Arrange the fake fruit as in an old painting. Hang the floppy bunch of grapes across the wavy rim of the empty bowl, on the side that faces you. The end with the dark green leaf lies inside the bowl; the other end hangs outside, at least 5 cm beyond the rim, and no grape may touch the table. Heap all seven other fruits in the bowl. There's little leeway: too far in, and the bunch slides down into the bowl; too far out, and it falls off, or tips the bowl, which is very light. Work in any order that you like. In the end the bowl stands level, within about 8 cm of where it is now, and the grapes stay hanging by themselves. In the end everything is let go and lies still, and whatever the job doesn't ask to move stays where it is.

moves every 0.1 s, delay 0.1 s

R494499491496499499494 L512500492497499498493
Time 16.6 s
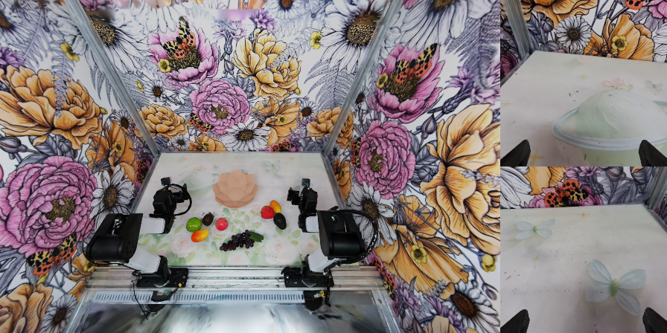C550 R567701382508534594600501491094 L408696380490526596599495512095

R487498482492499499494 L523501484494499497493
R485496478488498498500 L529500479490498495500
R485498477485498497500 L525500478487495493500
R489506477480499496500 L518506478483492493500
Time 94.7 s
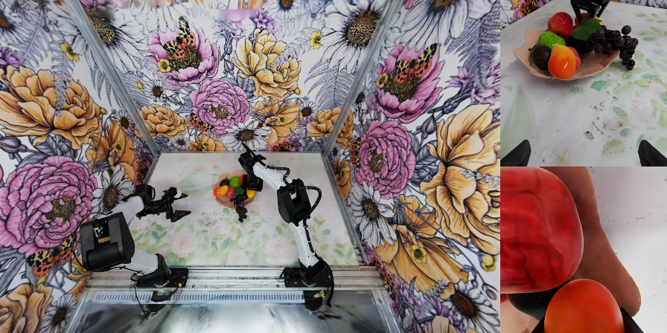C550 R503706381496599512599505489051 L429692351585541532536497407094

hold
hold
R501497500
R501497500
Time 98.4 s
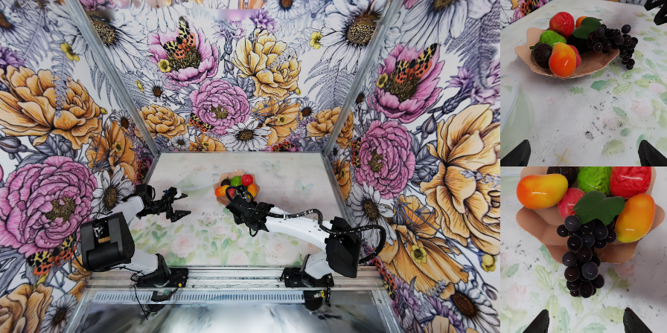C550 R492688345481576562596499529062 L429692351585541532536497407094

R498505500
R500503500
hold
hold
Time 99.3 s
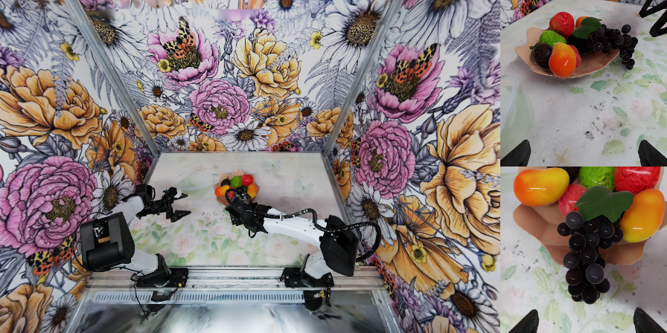C550 R492696346483576562596498529079 L429692351585541532536497407094

R490513523503499502500
R488510520503498503500
R490509517502497502500
R491508514501497502500
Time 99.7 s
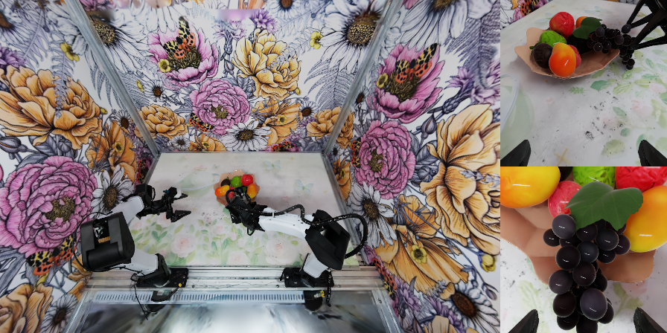C550 R491701352483575564596497528079 L429692351585541532536497407094

R492507511500497502500
R493506509500497502500
R494503506500497502500
R495501504500497502500
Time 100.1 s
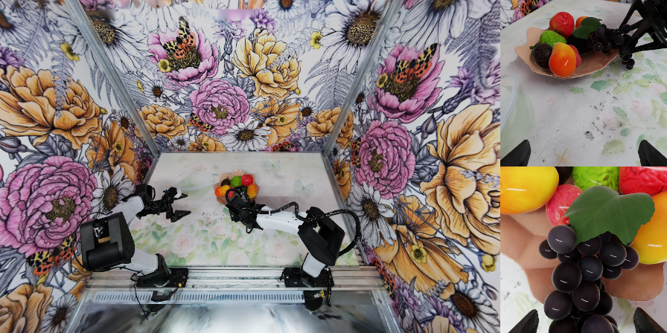C550 R490703355483574565596498528079 L429692351585541532536497407094

R497500502
R497500501
R498501501
R498500501
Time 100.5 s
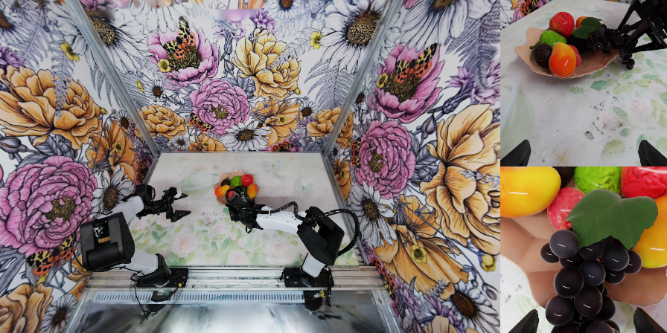C550 R489703356482574565596498529079 L429692351585541532536497407094

hold
hold
hold
hold
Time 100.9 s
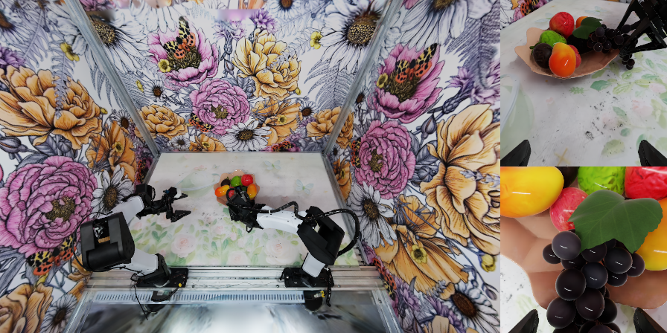C550 R489703356480574564595499531079 L429692351585541532536497407094

hold
hold
R500500500500501500460
R500500500500501500460
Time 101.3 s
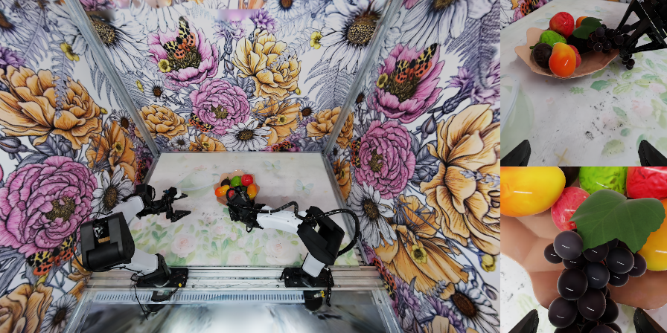C550 R489703356480574564595499531055 L429692351585541532536497407094

R500500500500501500460
R500500499499500500460
R500500499499500500460
R500500499499500500460
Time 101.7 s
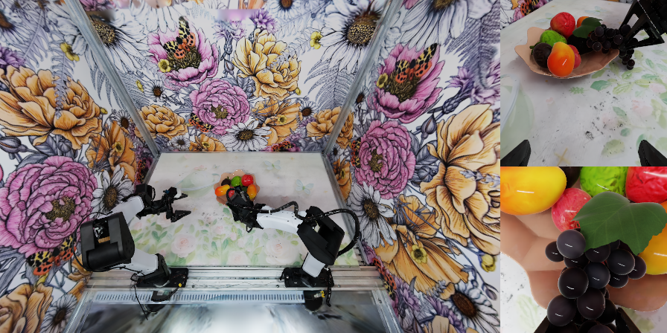C550 R489703356480574564595499531049 L429692351585541532536497407094

R500492499497501499490
R499484499495502499490
R498481500489504499490
R498480501484506499490
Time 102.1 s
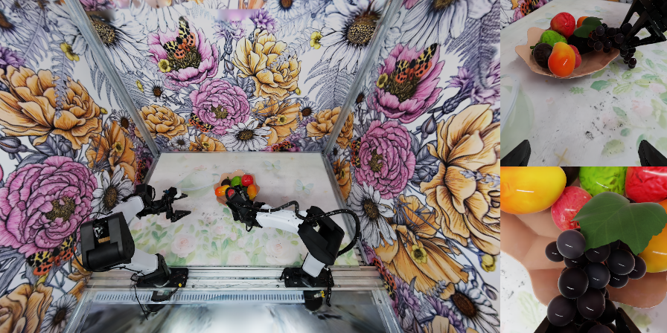C550 R488700355481577561595499530049 L429692351585541532536497407094

R498485501480508498490
R500490497477509497490
R500495494476509495490
R500497492475509495490
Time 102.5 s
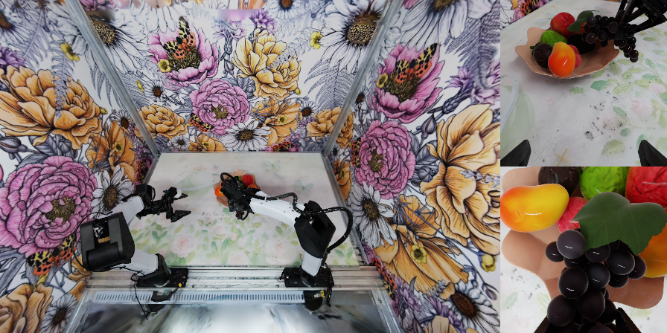C550 R485695359486587547597504522049 L429692351585541532536497407094

R500498492475509494490
R500499491475510494490
R500500491475510493490
R501500490475510492490
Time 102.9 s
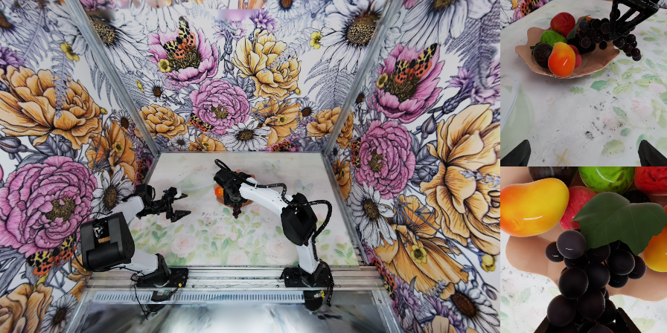C550 R480695361493596526599504511049 L429692351585541532536497407094

R502503490478508492490
R504506490481507492490
R508507488485505493490
R509506489490503495490
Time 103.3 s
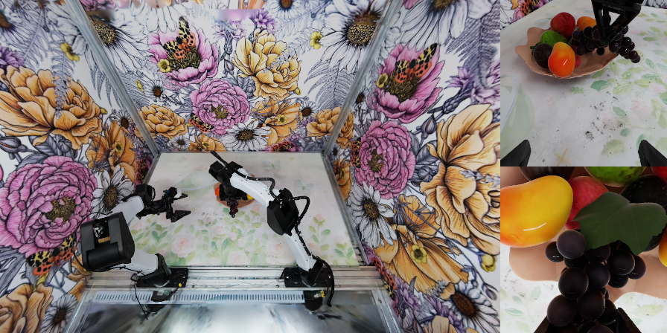C550 R478697362497599513600502505049 L429692351585541532536497407094

R509503490493502496490
R507500493496502497490
R506500495497501498490
R506499496497501498490
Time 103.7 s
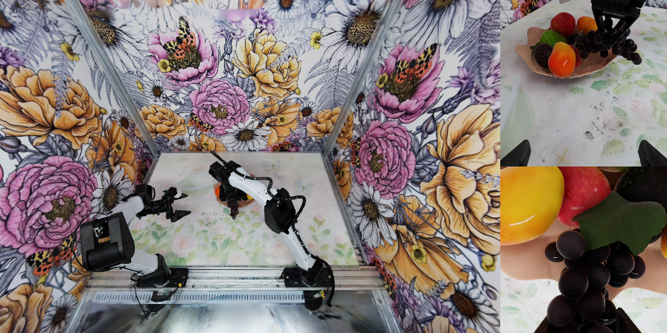C550 R479698361499599510600501504049 L429692351585541532536497407094

R506499495497501498490
R506499496497501498490
R505499496498501498490
R503499498
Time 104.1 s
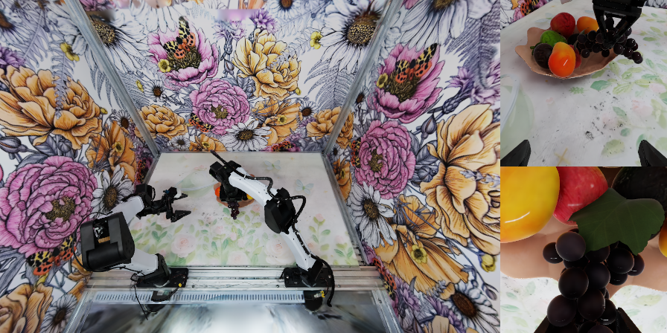C550 R480698360500600508600500503049 L429692351585541532536497407094

R502500499
hold
hold
hold
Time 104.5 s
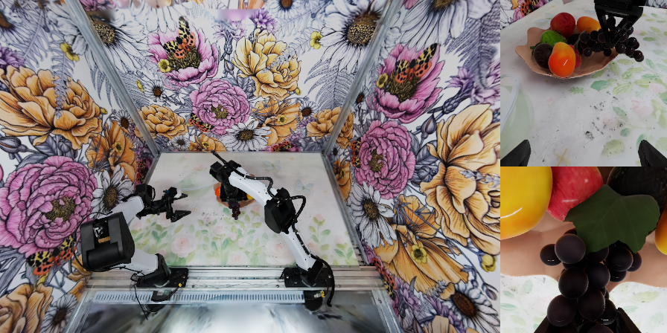C550 R480698360501600508600499503049 L429692351585541532536497407094

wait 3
R500485499507499501490
R500470497514498501490
R506462483524493500490
R511453471533488501490
R515458459531480499490
R513466460526476497490
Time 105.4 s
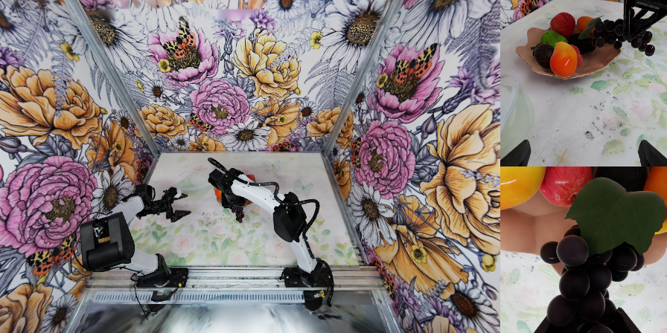C550 R486691347504597526599493513049 L429692351585541532536497407094

R515480462521473492490
R518491460518471487490
R521501459518472481490
R520505460520473478490
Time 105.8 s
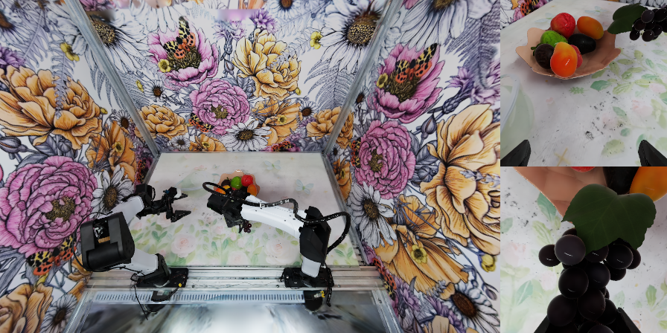C550 R491689330505592540589478539049 L429692351585541532536497407094

R518517471523476477490
R517527479524478477490
R514531490523482481490
R508531495521485485490
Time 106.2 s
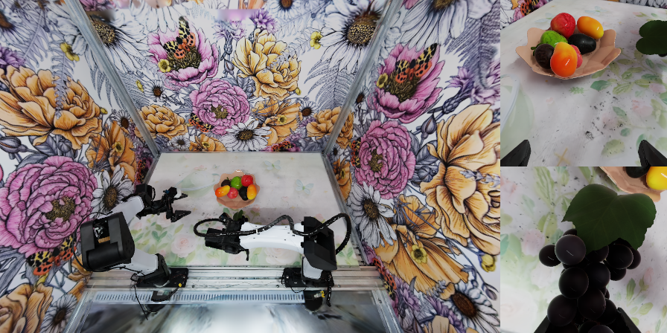C550 R496700317514582556568451554049 L429692351585541532536497407094

R503533499517490491490
R502533499513493495490
R495524510509497499490
R489515520507499501490
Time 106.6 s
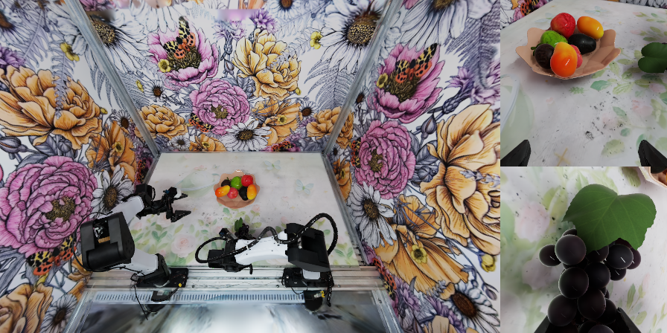C550 R498712315517576563558441556049 L429692351585541532536497407094

R485507527505500501490
R485503529504501498490
R484500526503500497490
R485499522502500496490
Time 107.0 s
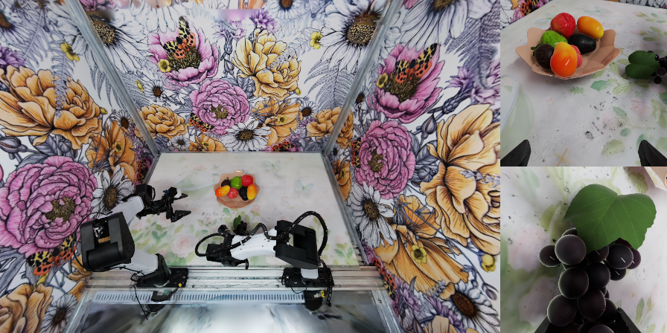C550 R493715323519576563561441553049 L429692351585541532536497407094

R490500518501500496490
R493501516500500495490
R498502510500499495490
R501501505500498496490
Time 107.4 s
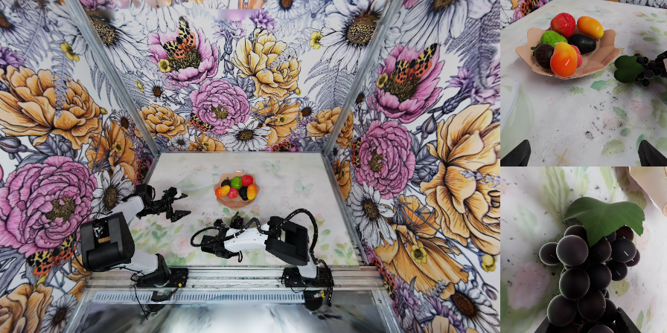C550 R490716328521575562561440552049 L429692351585541532536497407094

R504501501500498496490
R504501501500498496490
R504501500500498497490
R504501500500498497490
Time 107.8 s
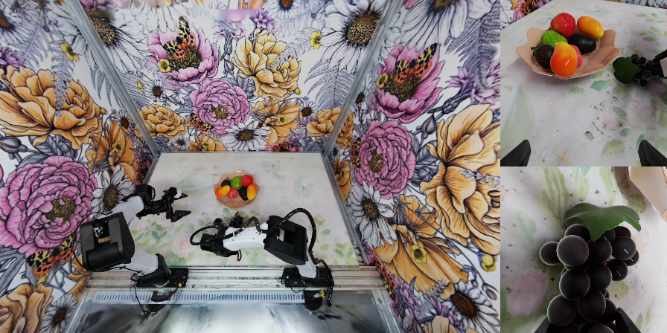C550 R490716328521575562560440552049 L429692351585541532536497407094

R504501500501499497490
R504501500
R503501500
R503501500
R503501500
R503501500
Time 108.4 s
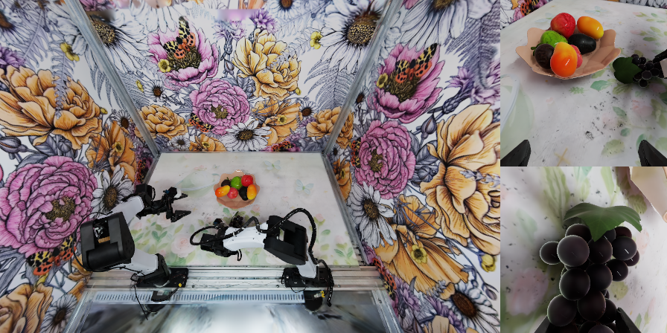C550 R490716328522575562560439553049 L429692351585541532536497407094

R503500500
R503500500
R502500499
hold
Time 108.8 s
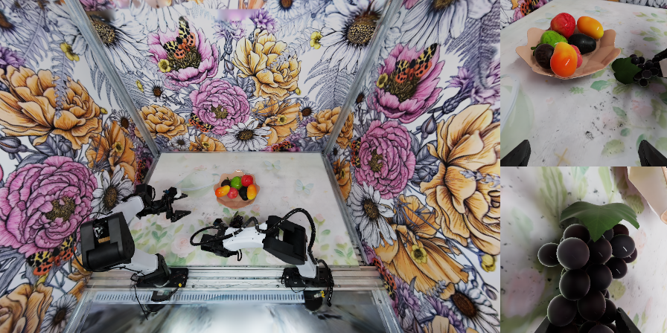C550 R491716328523574563558438552049 L429692351585541532536497407094

hold
hold
hold
R500501500499500501522
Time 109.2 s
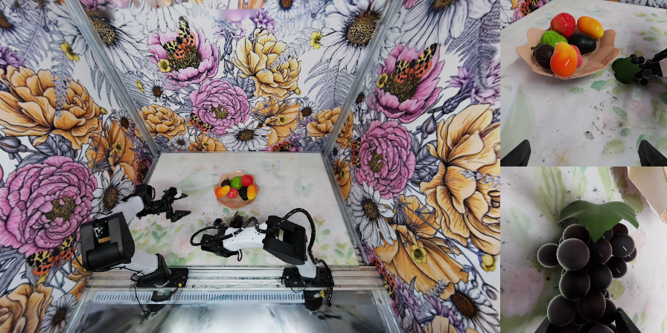C550 R491716328523574563558438552049 L429692351585541532536497407094

R500500500499500501522
R500500499499500501520
R497499500
R496498500
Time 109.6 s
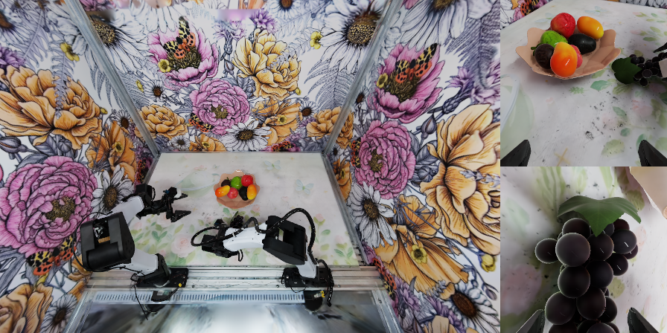C550 R492716328524574563557437552069 L429692351585541532536497407094

R496498500
R494489493
R491479486
R491465480496500509500
R492455476493500516500
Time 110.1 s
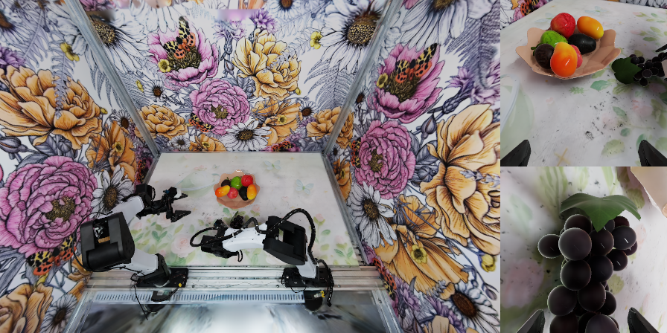C550 R490712324521576561558440555069 L429692351585541532536497407094

R502454482487500526500
R509457490482500532500
R514467494479498535500
R510473498477496536500
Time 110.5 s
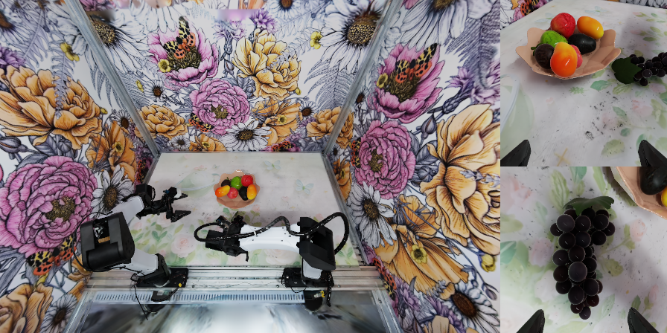C550 R495699321501586550572465560069 L429692351585541532536497407094

R502479497481494531500
R495480495485493526500
R488487495491493517500
R486493495495494511500
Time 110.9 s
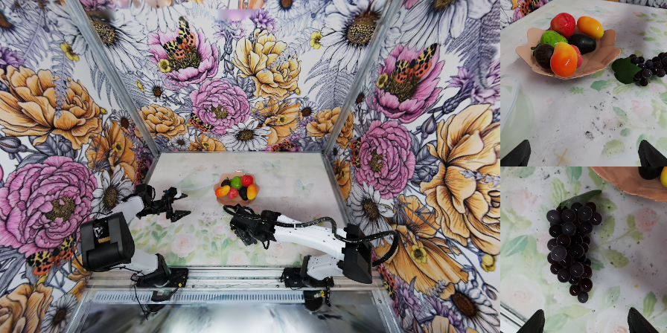C550 R500692321479591536577493563069 L429692351585541532536497407094

R486496497498495508500
R488496499500496507500
R489495501501497506500
R489493502501498506500
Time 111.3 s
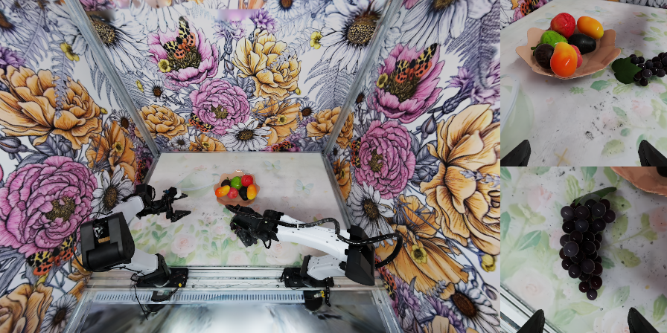C550 R498693319475591532575497566069 L429692351585541532536497407094

R491493502501499505500
R494494502501500504500
R496495502501500503500
R498496502
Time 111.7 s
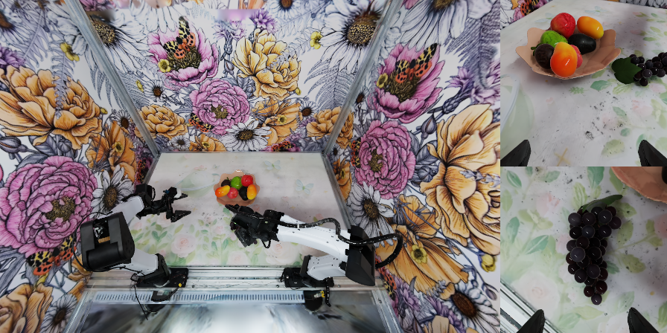C550 R496692320472590532575500567069 L429692351585541532536497407094

R499498501
hold
hold
hold
R501513507495500505517
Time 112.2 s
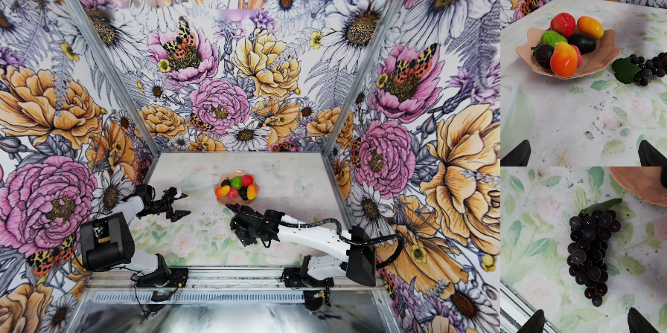C550 R496691320470590532575501567073 L429692351585541532536497407094

R502527514491500511517
R499539516488500513509
R491541512488497513500
R478534507493495512500
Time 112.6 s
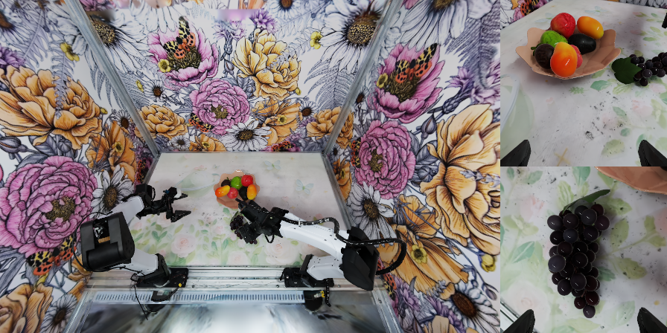C550 R500701326465590526578512561085 L429692351585541532536497407094

R474534505496495508500
R476531504498496505500
R479528505499497504500
R483524504500498503500
